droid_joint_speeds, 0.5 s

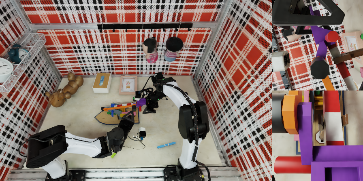R joints 15 108 89 -61 -34 -76, 358 -113 145, 0 57 -82, 100 5 4, 94. L joints -68 96 36 53 -48 100, 269 -34 185, 94 -34 -10, 0 27 -96, 42. Camera -133 -64 879, 64 0 -77, -1 -100 -1

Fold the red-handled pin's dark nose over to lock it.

[0.05, 0.01, 0.03, 0.01, 0.01, 0.06, 0.00, 0.00, 0.00, 0.00, 0.00, 0.00, 0.00, 0.55]
